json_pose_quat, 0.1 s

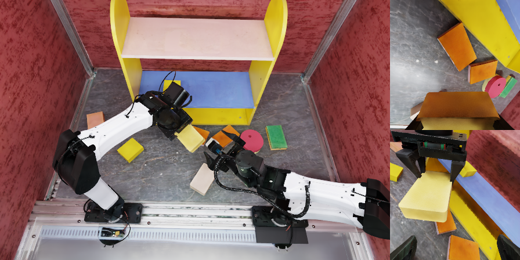R 201 -57 203, 79 55 -27, 61 -61 51, 90. L 276 63 173, 27 -31 -91, 58 -71 41, 58. Camera -191 22 923, 53 -1 -85, 2 -100 2
{"right": {"position": [0.201, -0.057, 0.203], "rotation": [0.018, -0.665, -0.441, -0.603], "gripper": 0.090}, "left": {"position": [0.276, 0.063, 0.173], "rotation": [0.194, 0.921, 0.329, 0.078], "gripper": 0.058}}

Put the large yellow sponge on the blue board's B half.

{"right": {"gripper": 0.091}, "left": {"position": [0.292, 0.045, 0.190], "rotation": [0.228, 0.902, 0.353, 0.099], "gripper": 0.047}}
